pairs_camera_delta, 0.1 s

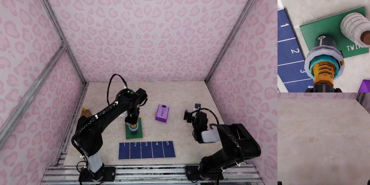R 392 139 926, 19 -45 87, 98 6 -18, 92. L -35 177 787, 1 65 76, 20 -75 64, 28. Camera 884, -1 -64 -77

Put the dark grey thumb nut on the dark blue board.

R: position x=+0 y=+0 z=+0 | L: position x=-2 y=-14 z=-20 rotation rx=+0.6 ry=+0.8 rz=+0.8 grip=-5
